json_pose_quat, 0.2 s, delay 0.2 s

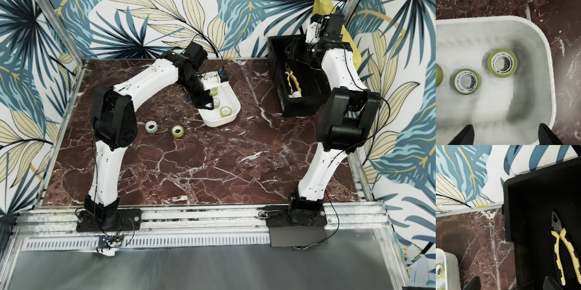R 535 -337 224, 74 24 -63, 2 -94 -33, 52. L 402 -25 115, 10 -44 -89, -96 -27 3, 57. Camera -174 -34 842, 47 -2 -88, -3 -100 1
{"right": {"position": [0.535, -0.337, 0.224], "rotation": [0.158, -0.901, 0.059, -0.400], "gripper": 0.052}, "left": {"position": [0.402, -0.025, 0.115], "rotation": [0.151, 0.779, -0.583, 0.175], "gripper": 0.057}}

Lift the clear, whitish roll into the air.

{"right": {"position": [0.502, -0.306, 0.232], "rotation": [0.296, -0.882, 0.147, -0.337], "gripper": 0.054}, "left": {"position": [0.397, 0.028, 0.132], "rotation": [0.124, 0.835, -0.500, 0.195]}}
